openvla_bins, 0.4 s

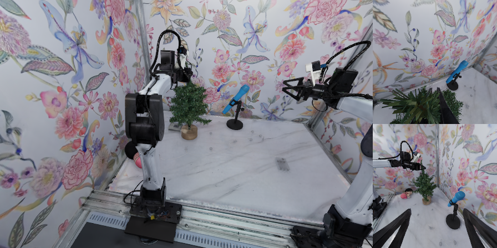R 449 -172 694, -87 -29 40, 50 -49 72, 94. L 20 -260 785, 58 -32 75, 81 27 -52, 9. Camera 653, 0 -80 -59

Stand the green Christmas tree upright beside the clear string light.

128 128 128 128 128 128 255 130 129 128 127 129 129 0
